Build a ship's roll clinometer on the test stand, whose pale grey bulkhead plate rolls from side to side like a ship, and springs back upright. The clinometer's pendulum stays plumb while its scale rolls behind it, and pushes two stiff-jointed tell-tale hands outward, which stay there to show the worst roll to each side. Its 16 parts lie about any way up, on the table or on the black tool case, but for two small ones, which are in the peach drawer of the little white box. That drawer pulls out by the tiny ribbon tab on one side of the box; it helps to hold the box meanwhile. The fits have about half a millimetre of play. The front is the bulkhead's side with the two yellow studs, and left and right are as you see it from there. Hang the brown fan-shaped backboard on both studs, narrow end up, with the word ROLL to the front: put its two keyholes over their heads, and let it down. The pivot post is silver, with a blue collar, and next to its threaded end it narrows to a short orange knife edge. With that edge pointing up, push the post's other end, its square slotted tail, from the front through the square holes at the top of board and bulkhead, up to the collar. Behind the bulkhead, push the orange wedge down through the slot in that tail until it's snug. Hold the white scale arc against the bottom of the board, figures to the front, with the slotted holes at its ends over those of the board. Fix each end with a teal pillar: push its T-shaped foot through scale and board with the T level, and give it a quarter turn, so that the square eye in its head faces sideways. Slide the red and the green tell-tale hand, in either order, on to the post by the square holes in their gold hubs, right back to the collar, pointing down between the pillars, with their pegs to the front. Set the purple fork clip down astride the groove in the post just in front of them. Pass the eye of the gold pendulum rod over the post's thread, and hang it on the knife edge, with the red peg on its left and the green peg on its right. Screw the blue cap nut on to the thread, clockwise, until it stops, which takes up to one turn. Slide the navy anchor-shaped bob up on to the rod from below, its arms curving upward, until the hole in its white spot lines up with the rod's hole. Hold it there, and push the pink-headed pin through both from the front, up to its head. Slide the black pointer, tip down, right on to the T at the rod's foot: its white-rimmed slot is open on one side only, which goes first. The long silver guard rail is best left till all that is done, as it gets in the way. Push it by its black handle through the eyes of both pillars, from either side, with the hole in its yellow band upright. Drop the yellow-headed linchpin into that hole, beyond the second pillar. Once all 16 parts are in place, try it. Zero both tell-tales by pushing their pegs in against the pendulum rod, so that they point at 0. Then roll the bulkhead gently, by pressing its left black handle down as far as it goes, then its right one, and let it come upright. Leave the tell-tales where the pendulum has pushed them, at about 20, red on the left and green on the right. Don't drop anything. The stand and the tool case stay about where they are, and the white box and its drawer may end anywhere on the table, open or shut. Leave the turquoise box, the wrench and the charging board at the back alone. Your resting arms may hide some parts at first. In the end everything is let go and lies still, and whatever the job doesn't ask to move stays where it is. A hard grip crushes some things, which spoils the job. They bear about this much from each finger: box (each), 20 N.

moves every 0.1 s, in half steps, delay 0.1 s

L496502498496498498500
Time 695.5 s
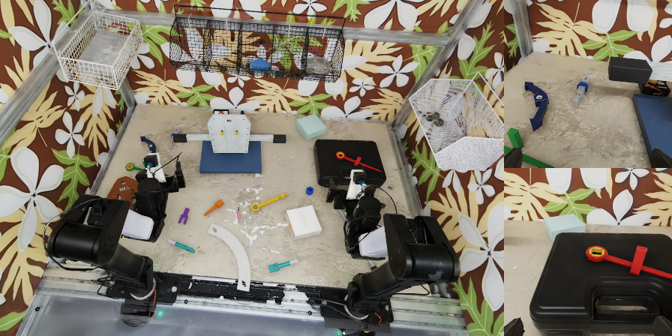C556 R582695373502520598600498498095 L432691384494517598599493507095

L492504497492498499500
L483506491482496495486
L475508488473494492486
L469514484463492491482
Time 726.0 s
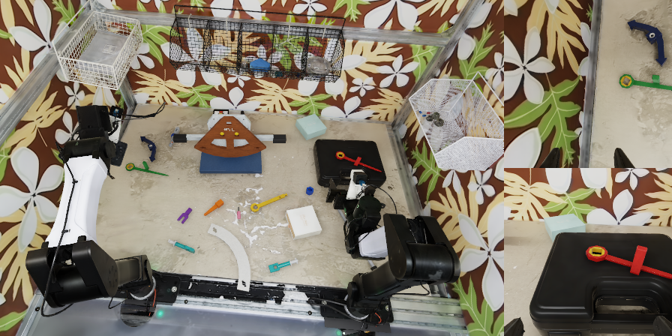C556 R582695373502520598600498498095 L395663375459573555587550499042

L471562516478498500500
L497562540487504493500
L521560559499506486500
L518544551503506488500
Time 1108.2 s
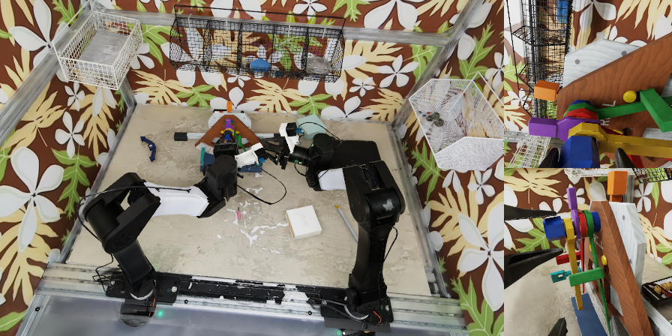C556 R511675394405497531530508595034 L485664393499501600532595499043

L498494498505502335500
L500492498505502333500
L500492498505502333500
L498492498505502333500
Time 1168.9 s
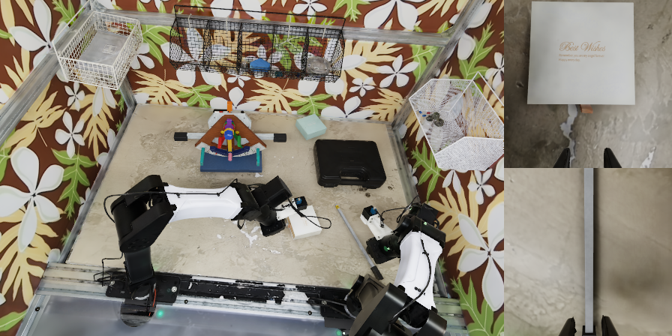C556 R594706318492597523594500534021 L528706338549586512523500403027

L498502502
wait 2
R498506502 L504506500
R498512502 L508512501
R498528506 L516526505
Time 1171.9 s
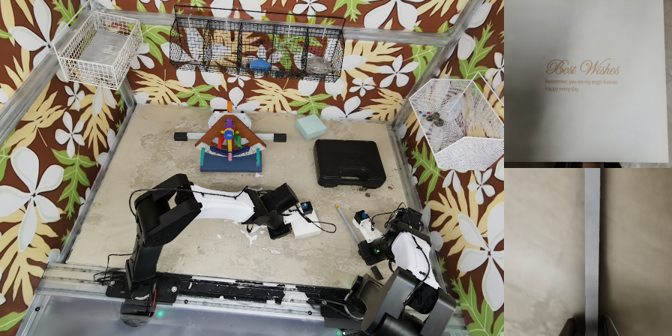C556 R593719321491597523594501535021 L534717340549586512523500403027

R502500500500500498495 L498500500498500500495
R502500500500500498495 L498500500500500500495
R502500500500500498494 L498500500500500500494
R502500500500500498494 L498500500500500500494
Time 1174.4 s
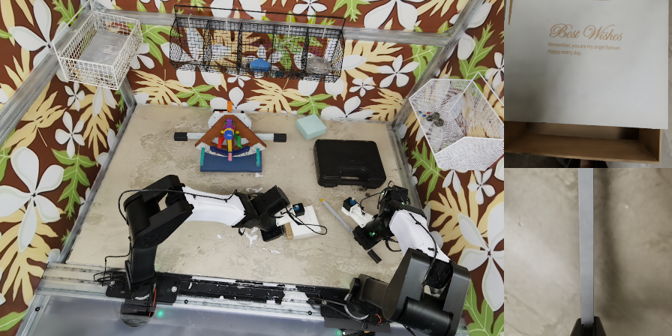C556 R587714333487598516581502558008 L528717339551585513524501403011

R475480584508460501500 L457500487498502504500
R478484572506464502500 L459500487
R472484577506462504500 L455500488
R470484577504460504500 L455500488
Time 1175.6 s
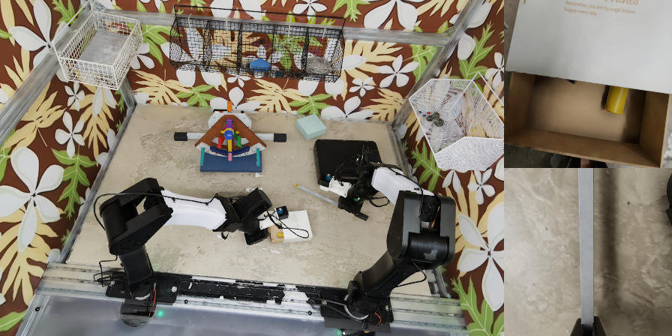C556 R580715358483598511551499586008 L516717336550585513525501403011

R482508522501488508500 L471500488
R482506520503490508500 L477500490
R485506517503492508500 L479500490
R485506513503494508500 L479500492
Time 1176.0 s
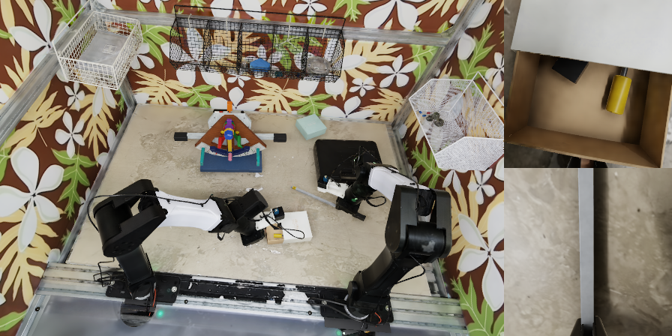C556 R579717360483598511549499587008 L514717336550586513525501403011

R487506509501494508500 L481500491
R486506505499494508500 L483500491
R488508501499496508500 L485500493
R490506499496496506500 L487500493
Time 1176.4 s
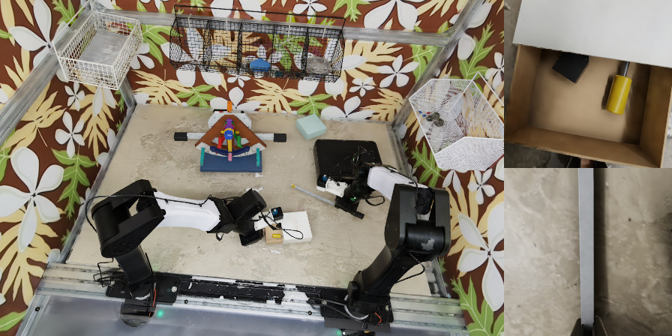C556 R579718361482598512548498588008 L513717335550586513525501403011

R490504497496496506500 L487500493
R490504495496496506500 L487500493
R490504495496496506500 L487500493
R490504495496496506500 L491500493
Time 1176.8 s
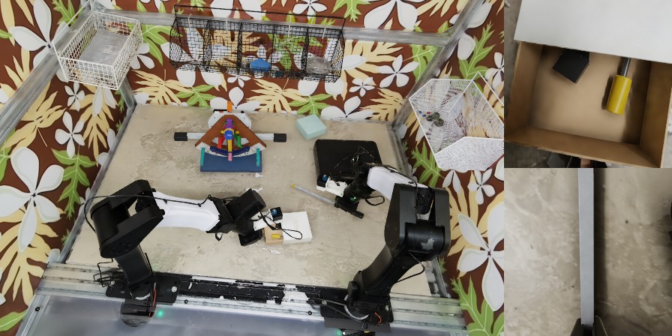C556 R579718361482598513548497588008 L512717335549586513524500403011

R490504495496496506500 L496500494
R492502495496496504500
R496500496
R498498496
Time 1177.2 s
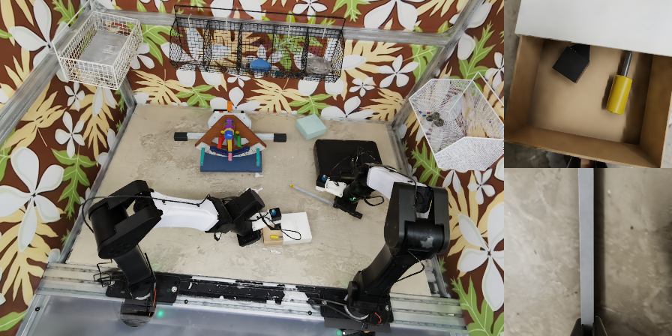C556 R577719361480597512547499588008 L511717335549586512524500403011

hold
hold
hold
hold
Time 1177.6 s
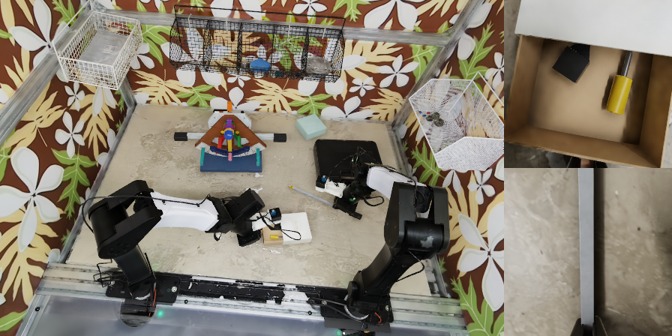C556 R577719360479597511546500589008 L511717335549586512524500403011

R502498504
R502498506
R502498506
R502498506
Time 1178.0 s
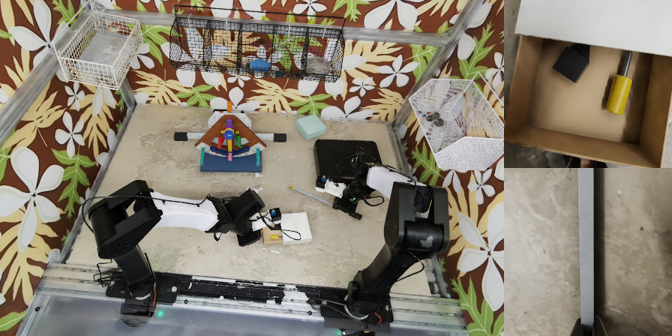C556 R577719360479597510546501589008 L511717335549586512524500403011

R502498504
R502498504
R502498504502500500512 L496500500
R500498504502500500512 L492500499
R500500502502500500509 L480500498
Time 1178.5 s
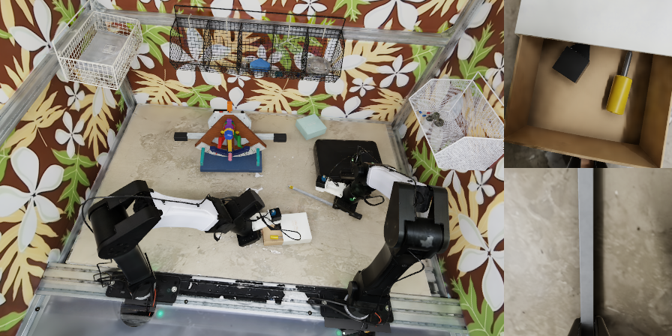C556 R577718361479597511546500589019 L511717334549586511523499403011

L470500500
R504494500 L462500503
R506490500 L462500505
R510472497 L462500505
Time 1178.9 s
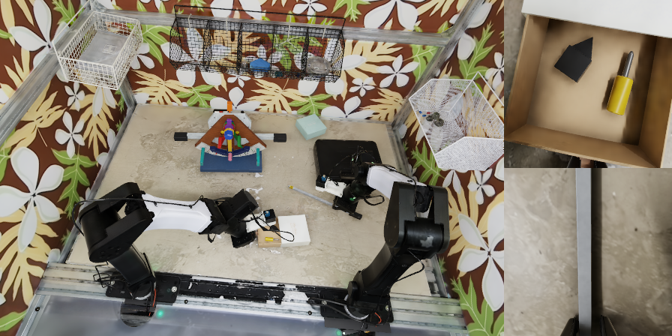C556 R577718361479597511546500589019 L505717333549586510523498403011

R512456495500502500500 L464500505
R513444491 L474500506
R513444489 L485500507
R513450485 L493498509
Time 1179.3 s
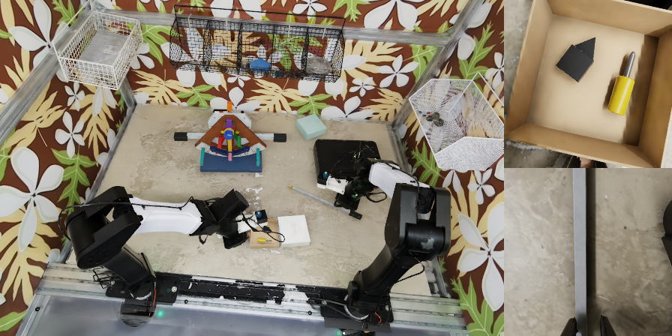C556 R578713362480597512546499589019 L501717332549587510523498403011

R509460483 L495498508
R509466483 L497498510
R507470485 L497500510
R507470489 L499498510
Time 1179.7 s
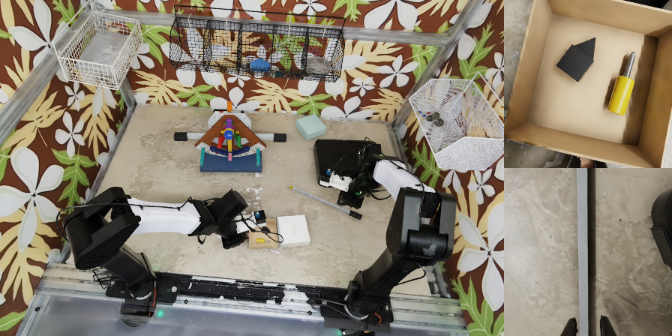C556 R579709360479597510546500589019 L500717332549587509522498403011

R507468491 L499500510
R509468491 L499498510
R507470493 L499498510
R507476493 L501500508
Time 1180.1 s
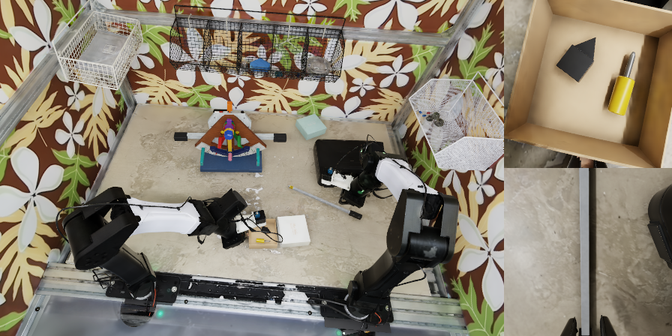C556 R580706360480597510546500589019 L500717332549587510523498403011

R505482494 L501498508
R504484494 L500498506
R504484494 L502498506
R504484496 L502498506
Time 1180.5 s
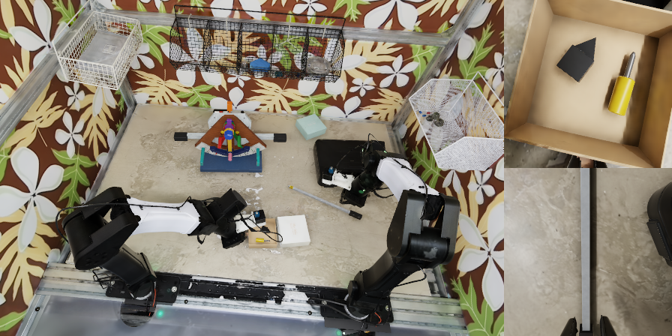C556 R580706360479597510546501589019 L500717333549587510523498403011

R504486496 L502498504
R502492498
hold
hold
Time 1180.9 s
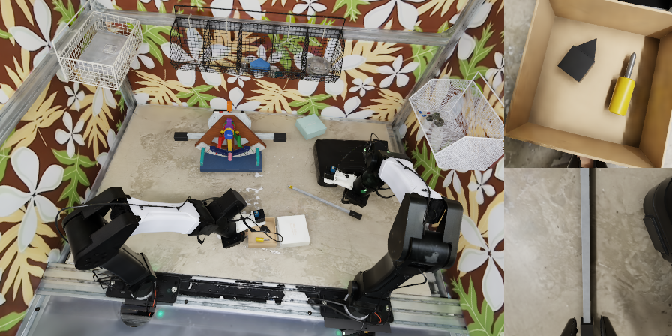C556 R580704359480597511547500588019 L499717333549587512524500403011

hold
hold
L502500500500502500513
L502500500500502500513
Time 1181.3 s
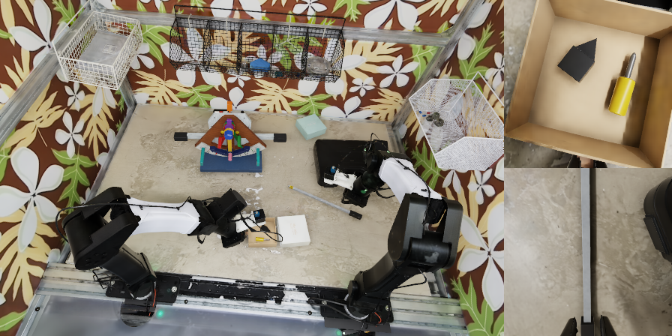C556 R580704359480597511547500588019 L500717333549587512524500403015

L502500500500502500508
hold
hold
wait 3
L500496498
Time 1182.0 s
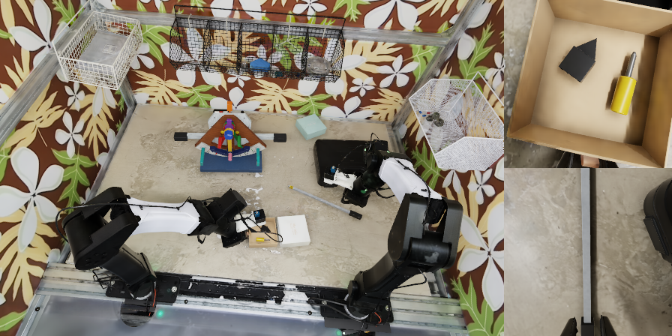C556 R580704359479597511547500588019 L500717334549586512523500403023

L498492498
L492478497
L486466495
L490450495498504500500
L497442492496508502500
L513452489493518507500
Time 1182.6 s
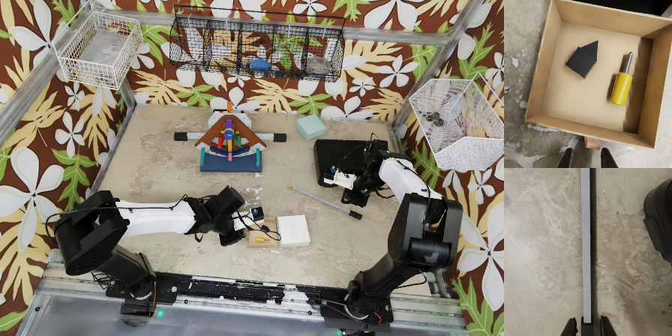C556 R580704359479597511547500588019 L499711334550586513522501403023

L519468482489526509500
L512488479487524511500
L508506475485524513500
L506514471485524513500
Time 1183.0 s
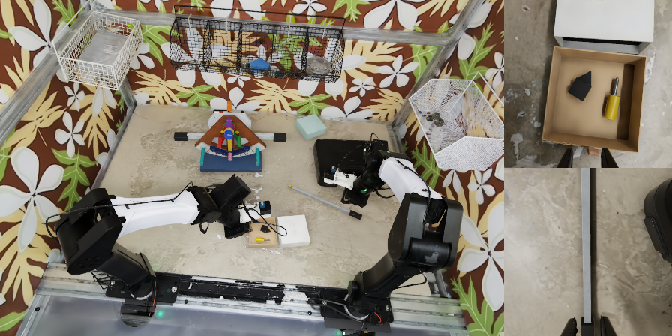C556 R580704359479597511547500588019 L503705334550587506512500401023

L510508475487522511500
L512504477487522509500
L512502479489520507500
L507504481489516507500
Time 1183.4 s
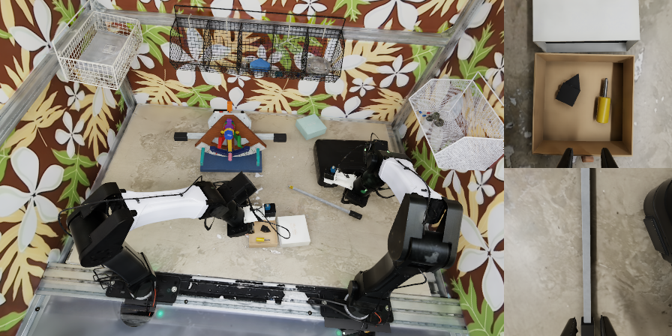C556 R580704359479597511547500588019 L506706334547588498503497400023

L506504479489516507500
L508504479489516507500
L507504481490512505500
L501504482490510505500
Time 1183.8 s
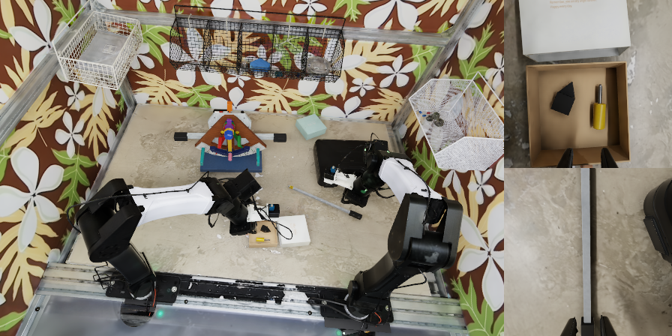C556 R580704359479597511547500588019 L508706334546589495498495400023

L496506480492506505500
L497504482492504505500
L499504484492504505500
L499504484492504505500
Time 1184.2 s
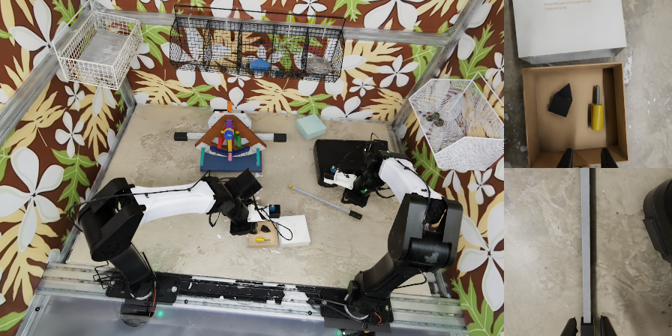C556 R580704359479597511547500588019 L507706333545589493497494400023

L499504486494504502500
L499504490
L500502494
hold
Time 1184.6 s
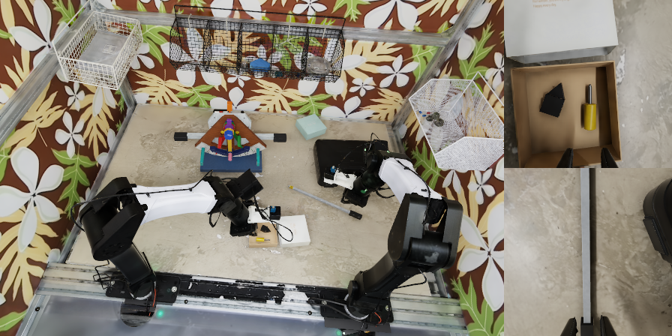C556 R580704359479597511547500588019 L507706331544589490495492400023

hold
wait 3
L502508500
L506514500500498500500
L514528497500496500494
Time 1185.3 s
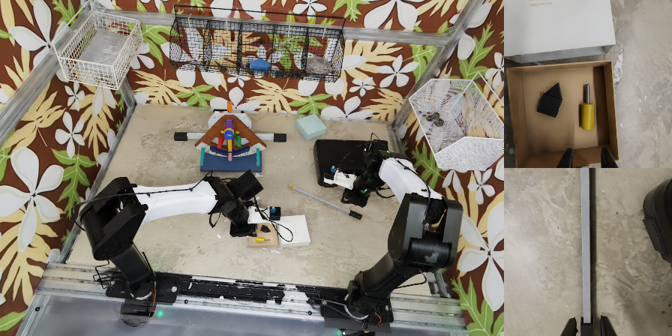C556 R580704359479597511547500588019 L507707331543590489495491401023

L520536496500496500494
L516532499
L512534501502494500500
L510530503502492500500
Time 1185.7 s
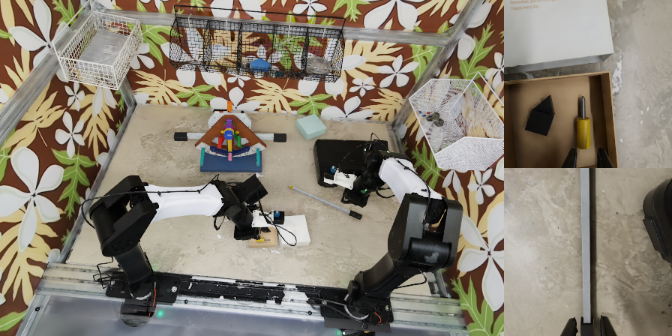C556 R580704359479597511547500588019 L510711330543589488493490401018

L508530503502492500500
L506528504502492500500
L504526506502492500500
L504524504504494502500
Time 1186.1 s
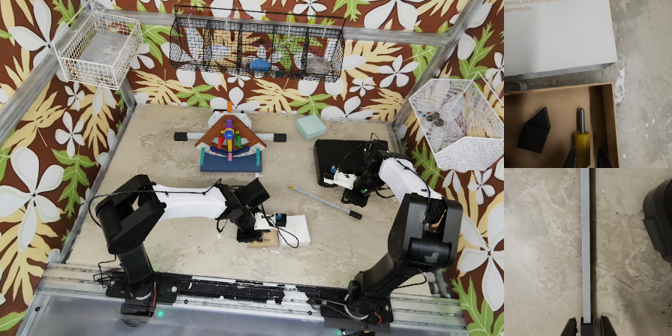C556 R580704359479597511547500588019 L512714329544589488494490401018

L502522506504494502500
L500522504504494502500
L498522506502492502500
L496520506502492502500
